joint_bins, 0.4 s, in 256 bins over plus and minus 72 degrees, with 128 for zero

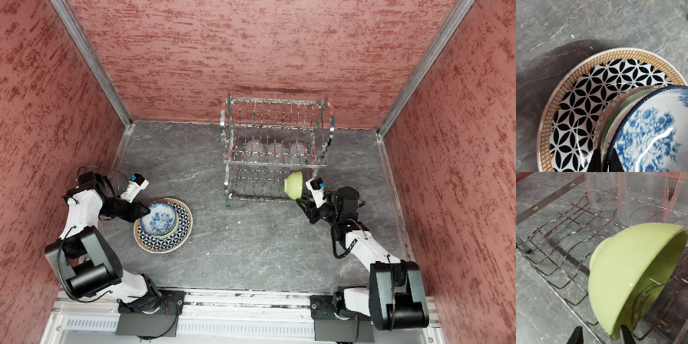R joints 4 78 29 15 -38 -11, 332 -179 112, 60 65 -47, 66 -73 -17, 26. L joints 30 90 61 -61 32 50, 272 359 104, 26 -46 -85, -39 -86 34, 5. Camera -81 -11 991, 51 -1 -86, 3 -100 3

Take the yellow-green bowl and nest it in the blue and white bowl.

128 131 130 130 128 129 72 130 127 131 121 128 131 56
